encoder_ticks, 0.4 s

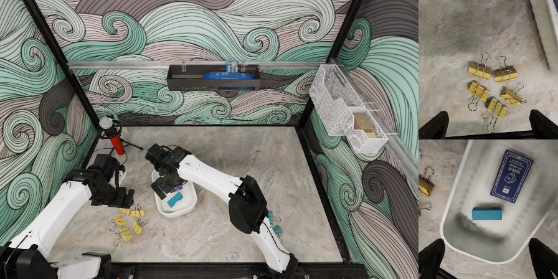R joints 54 126 119 -66 3 11, 291 93 136, 21 19 -96, 69 -72 1, 93. L joints -6 70 55 -64 0 -1, 226 282 131, 19 -2 -98, -9 -100 0, 93. Camera -134 -60 893, 66 0 -75, 0 -100 0
2668,3481,3396,1295,2083,2169,93,1983,2845,2676,1315,2046,2040,93

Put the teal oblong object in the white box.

done
